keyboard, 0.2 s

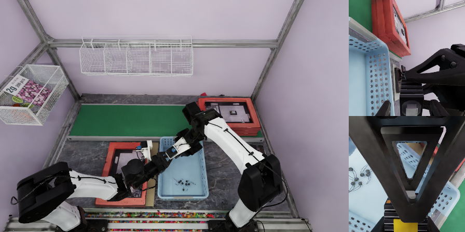R 30 701 377, -43 90 -3, -60 -25 76, 36. L -7 702 355, 76 11 64, 25 -96 -13, 45. Camera 873, 1 78 63, 100 -1 0

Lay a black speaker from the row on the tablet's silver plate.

R> x10 L> a1 f1 s1
